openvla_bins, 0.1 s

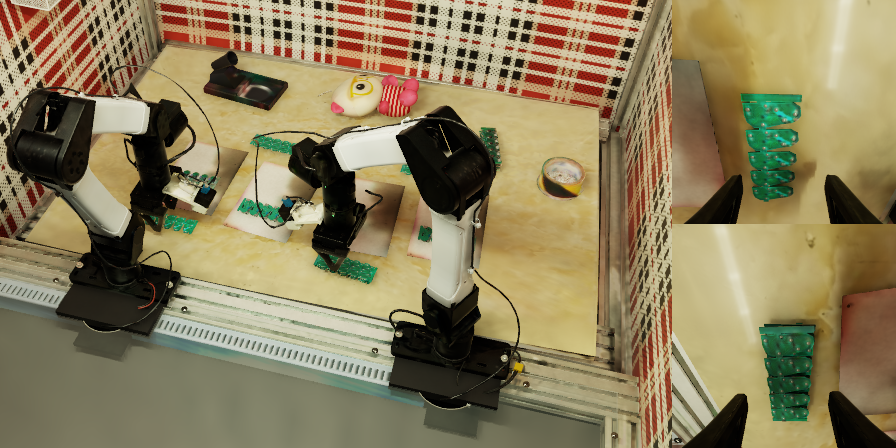R 9 53 1340, 2 70 71, 37 -67 64, 58. L -343 -20 1427, -1 70 71, -26 69 -68, 58. Camera 1068, 0 -68 -73

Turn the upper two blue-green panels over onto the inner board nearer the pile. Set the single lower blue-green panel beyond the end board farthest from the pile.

128 129 130 128 128 128 169 128 130 130 128 128 128 167
